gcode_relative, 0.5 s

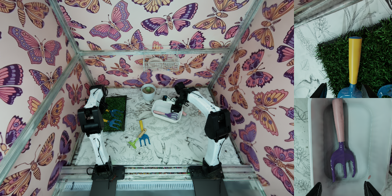R 405 -137 134, 17 26 -95, 93 -35 7, 53. L 366 416 117, -20 28 -94, 92 -28 -28, 43. Camera -121 56 905, 63 1 -77, -1 -100 -1

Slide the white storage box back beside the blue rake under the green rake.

T1 G91 G1 X-30.3 Y50.8 Z-17.7 A2.1 B-4.2 C0.3 S53.5
